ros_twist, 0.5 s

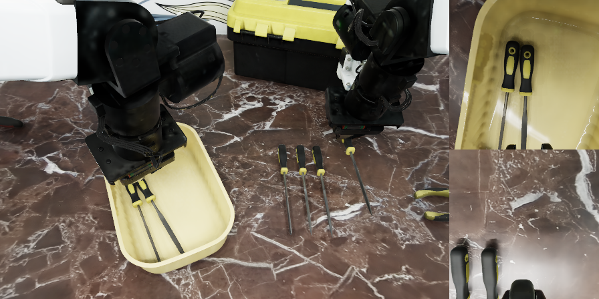R 359 -199 70, 24 0 -97, -1 -100 0, 14. L 251 116 111, 19 16 -97, 61 -79 -1, 19. Camera -9 -10 481, 63 3 -78, 3 -100 -1

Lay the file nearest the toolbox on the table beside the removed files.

right_twist: {linear: {x: -0.001, y: -0.001, z: -0.064}, angular: {x: 0.00, y: 0.00, z: 0.00}}
right_gripper: {position: 0.000}
left_twist: {linear: {x: -0.010, y: 0.003, z: -0.120}, angular: {x: 0.01, y: 0.01, z: -0.04}}
left_gripper: {position: 0.019}
